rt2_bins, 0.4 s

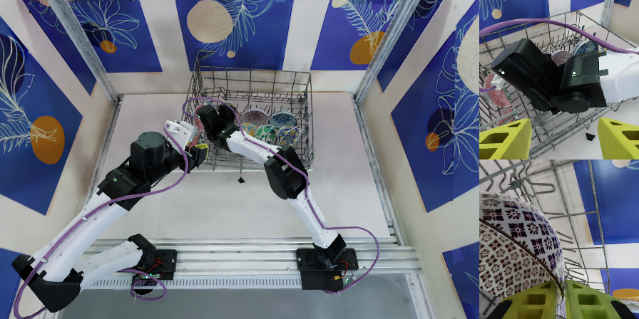R 538 21 164, 91 -25 -32, 23 -33 91, 4. L 268 106 332, 75 -54 -39, -59 -81 -1, 45. Camera -160 -20 960, 51 1 -86, -1 -100 -1

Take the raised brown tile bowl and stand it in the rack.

0 131 127 125 129 132 135 255 128 128 128 128 128 128 128
